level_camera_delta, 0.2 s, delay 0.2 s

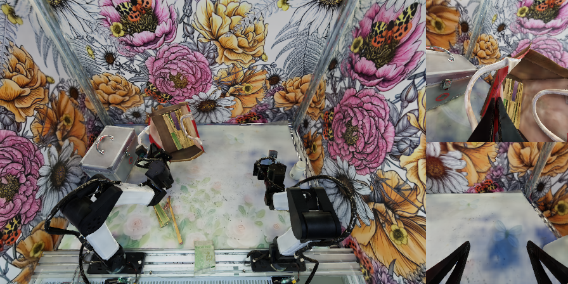R 258 777 526, 11 35 93, 99 -4 -10, 93. L -259 655 534, -42 -7 90, 81 -46 35, 5. Camera 878, 0 76 65, 100 0 0

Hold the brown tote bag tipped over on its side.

L523533463470523504497
